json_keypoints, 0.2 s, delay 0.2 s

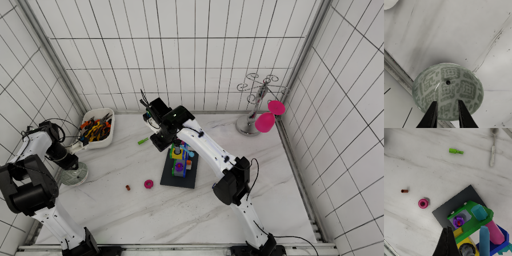R 363 61 228, 29 32 -90, 72 -69 -2, 0. L 333 463 101, 8 0 -100, -54 -84 -4, 24. Camera -126 -65 893, 65 0 -76, 0 -100 -1
{"right": {"points": [328.2, 21.9, 335.8, 356.0, 67.8, 228.0, 370.3, 53.9, 227.7]}, "left": {"points": [323.6, 463.4, 220.1, 321.7, 444.3, 99.6, 345.3, 481.5, 101.4]}}

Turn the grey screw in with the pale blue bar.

{"right": {"points": [342.3, 12.4, 339.6, 376.6, 59.0, 234.0, 390.3, 44.5, 233.9]}, "left": {"points": [323.4, 470.8, 195.8, 310.9, 451.9, 75.9, 334.4, 488.8, 75.7]}}
